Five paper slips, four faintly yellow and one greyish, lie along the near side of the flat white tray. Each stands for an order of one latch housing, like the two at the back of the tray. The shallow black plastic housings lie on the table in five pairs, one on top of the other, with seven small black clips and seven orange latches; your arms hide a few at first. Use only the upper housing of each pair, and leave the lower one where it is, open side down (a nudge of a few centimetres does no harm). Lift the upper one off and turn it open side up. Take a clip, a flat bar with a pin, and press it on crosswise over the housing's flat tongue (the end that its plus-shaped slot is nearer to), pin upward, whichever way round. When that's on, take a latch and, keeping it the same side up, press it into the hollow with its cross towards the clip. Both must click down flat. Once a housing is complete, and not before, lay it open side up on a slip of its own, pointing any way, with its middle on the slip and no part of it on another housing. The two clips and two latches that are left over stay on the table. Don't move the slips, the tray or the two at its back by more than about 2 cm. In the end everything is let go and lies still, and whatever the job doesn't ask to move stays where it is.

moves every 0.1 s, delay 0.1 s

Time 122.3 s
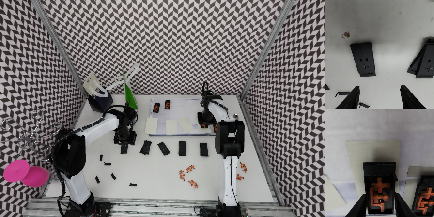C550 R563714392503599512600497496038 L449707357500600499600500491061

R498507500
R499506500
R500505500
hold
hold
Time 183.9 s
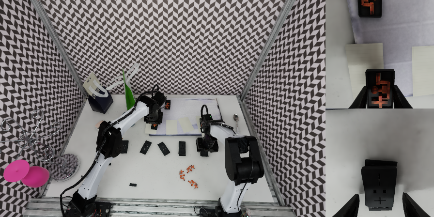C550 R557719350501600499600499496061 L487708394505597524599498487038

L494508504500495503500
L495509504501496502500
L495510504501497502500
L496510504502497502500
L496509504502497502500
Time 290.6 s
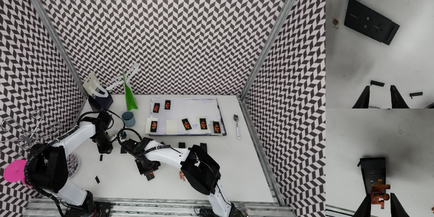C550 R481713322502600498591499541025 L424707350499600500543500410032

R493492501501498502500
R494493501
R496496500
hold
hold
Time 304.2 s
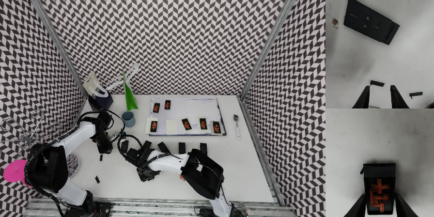C550 R480721321496599511590499544040 L424707350499600500543500410032

R499499501500500500494
R499499501500500501495
R499499500500500501495
R499496500500500501507
R500492500
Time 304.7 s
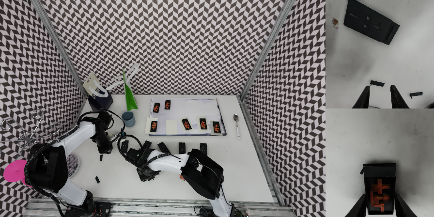C550 R480721321496599511590499544038 L424707350499600500543500410032

R500480500
R499469501
R499456502
R502447503
R508447510
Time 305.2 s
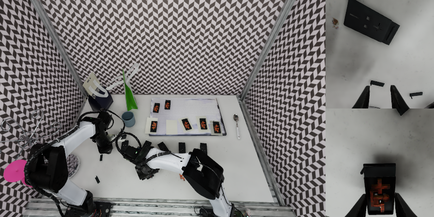C550 R478715321497599511590498544038 L424707350499600500543500410032

R513451516501501501500
R520466526500502500500
R525478534500503500500
R522486527
R520490528500501500500
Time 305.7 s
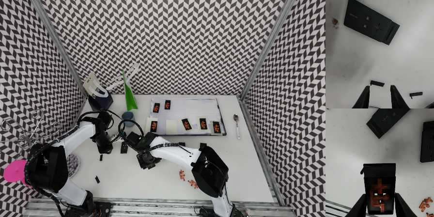C550 R483703330496599512592499539038 L424707350499600500543500410032

R517491531
R516493537500500502500
R512497527
R515502528499500500500
R515503529499500500500
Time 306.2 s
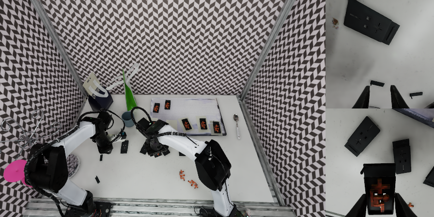C550 R491701343496599512594499535038 L424707350499600500543500410032

R515502535499500500500
R512501528
R515501529500500500500
R516501529499500500500
R517501536500501501500
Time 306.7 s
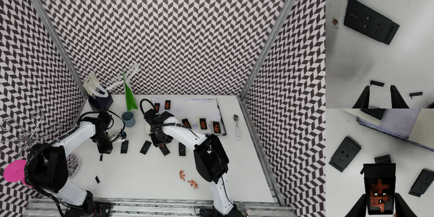C550 R497702355497599512595499531038 L424707350499600500543500410032

R513501527
R516502528499501500500
R516501530
R516501537499500500500
R513503525
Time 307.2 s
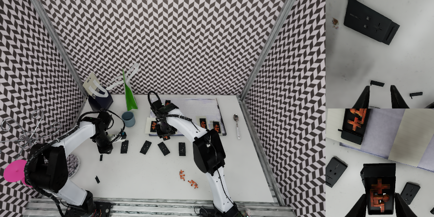C550 R502702369497599513596499528038 L424707350499600500543500410032

R518504525498501499500
R518503527498501500500
R516502529
R516503529498501500500
R519504526497501499500
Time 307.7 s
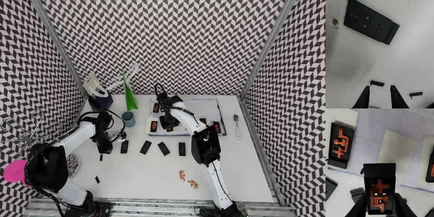C550 R508703382497599514597499524038 L424707350499600500543500410032

R515508519
R512514510497500499500
R508520501496499499500
R504522499497498500500
R502522499
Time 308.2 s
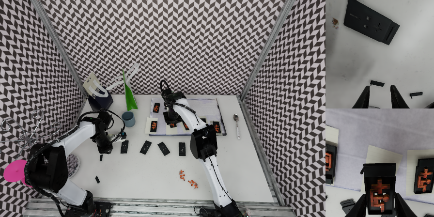C550 R513706389499599513598499522038 L424707350499600500543500410032

R501520500
R500513504
R500510505
R500509504
R500508503
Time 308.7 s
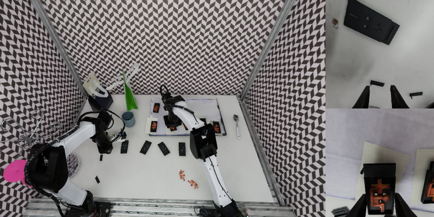C550 R513713388500600510597498523038 L424707350499600500543500410032

R501506503
R500504504
R500503503
R501503502
R501501502
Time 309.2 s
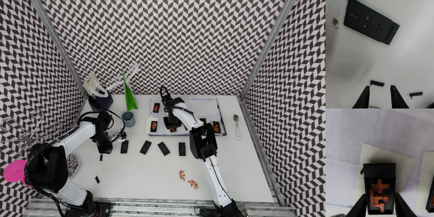C550 R513716388500599510597498523038 L424707350499600500543500410032

R501499502
R501498502
R501498501
R502498501
R502497501
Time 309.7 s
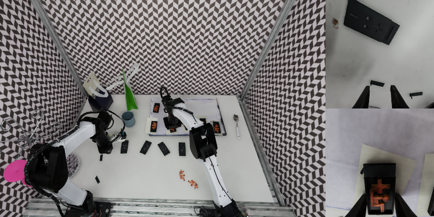C550 R513717388499599510597498523038 L424707350499600500543500410032

R502497501
R501496501
R501496500
R500496500
R501496500
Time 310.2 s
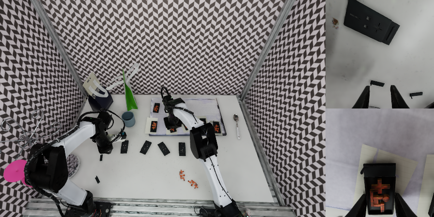C550 R513717388498599510597500524038 L424707350499600500543500410032

R501497500
R500497500
R500497500
R500497500
R500497500
R500497500
R500497500
R500497500
R500498500
R500498501
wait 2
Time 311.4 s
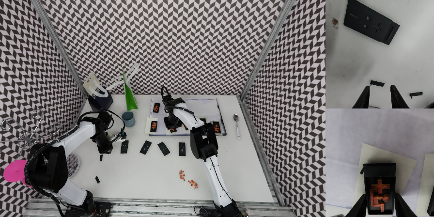C550 R513717388498599510597500524038 L424707350499600500543500410032

hold
R499499501501501500518
R499499501501501500518
R499499501501500500512
hold
hold
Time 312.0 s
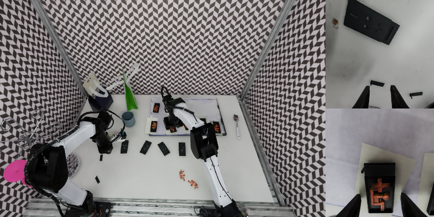C550 R513716388498599510597500524056 L424707350499600500543500410032

hold
R499496501
R500492501
R500479501
R500467500
R502459494
R506462486497500499500
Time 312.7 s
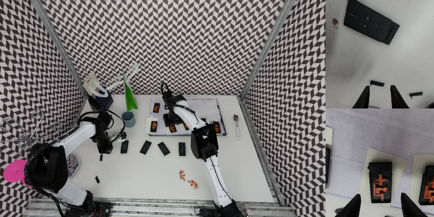C550 R513708390496599515597500524056 L424707350499600500543500410032

R513473470494500497500
R517478461495500497500
R514486468496500498500
R512488471
R510494476
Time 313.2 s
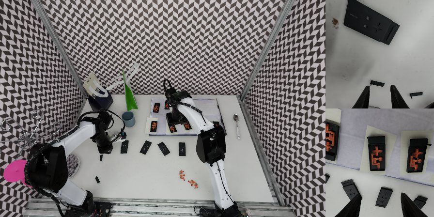C550 R517695380498599512597500524056 L424707350499600500543500410032

R512502470
R509501480
R506499486
R504501489
R504503487
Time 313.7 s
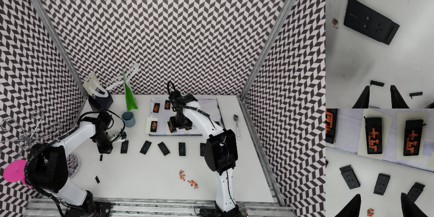C550 R521692370498599512597500523056 L424707350499600500543500410032

R504503489
R504503491
R503503492
R503504492
R503504491
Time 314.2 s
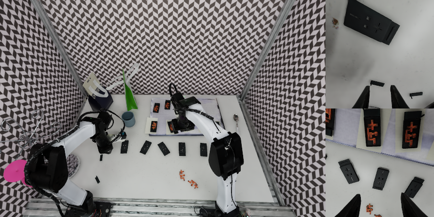C550 R523691366497599512597500523056 L424707350499600500543500410032

R503504491
R502505494
R501505497
R500506499
R500507498
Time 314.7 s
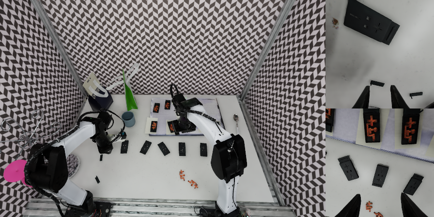C550 R524690364497599513597500523056 L424707350499600500543500410032

R500507498
R500507498
R500506499
R499505500
R500504500
R500504500
R500504500
R499504500
R500504500
R500504500
R500504500
R500503500
R500503500
R500503500
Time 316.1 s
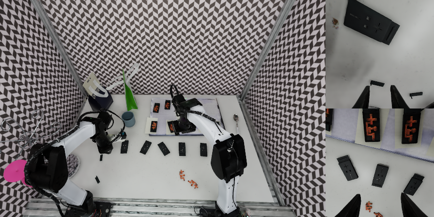C550 R524691364498599512597500523056 L424707350499600500543500410032

hold
hold
hold
hold
hold
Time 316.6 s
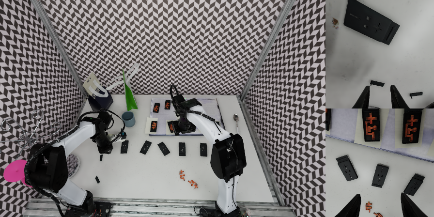C550 R524691364498599512597499523056 L424707350499600500543500410032

hold
hold
hold
hold
hold
